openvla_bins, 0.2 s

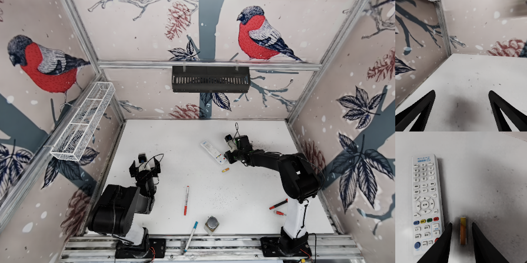R 181 134 1024, -32 8 94, 87 -37 33, 32. L -268 148 881, -31 -61 73, 95 -17 26, 91. Camera 884, 2 -64 -76

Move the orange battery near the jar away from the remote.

128 128 128 128 128 128 88 128 128 128 128 128 128 255
